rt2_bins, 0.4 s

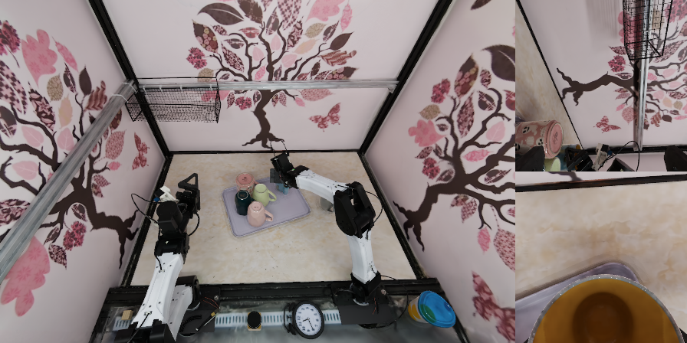R 495 -77 94, 68 -9 -73, -9 -100 4, 92. L 325 288 258, 98 -18 -5, 2 -14 99, 93. Camera -138 75 877, 64 -2 -76, -3 -100 0

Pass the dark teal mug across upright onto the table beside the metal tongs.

0 90 160 167 127 136 168 0 128 128 128 128 128 128 0
